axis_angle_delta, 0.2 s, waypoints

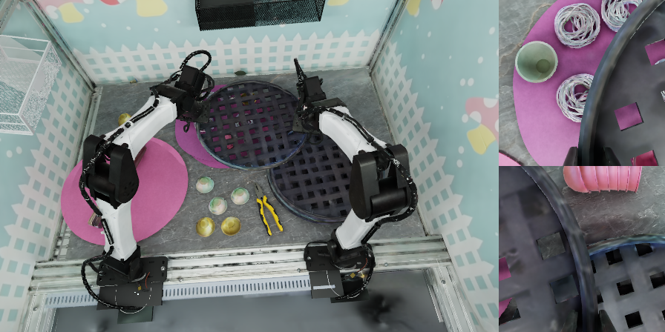R 400 -252 118, 46 -8 -88, -19 -98 -2, 17. L 466 98 123, 47 -7 -88, -19 -98 -3, 18. Camera -139 -50 899, 46 -1 -89, -6 -100 -2

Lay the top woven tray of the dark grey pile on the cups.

right position: 3.5 4.3 -0.5; rotation: -0.89 0.21 -0.41 2.4; gripper: 0.4
left position: 3.2 4.3 -0.8; rotation: -0.58 0.21 -0.79 1.9; gripper: 0.4
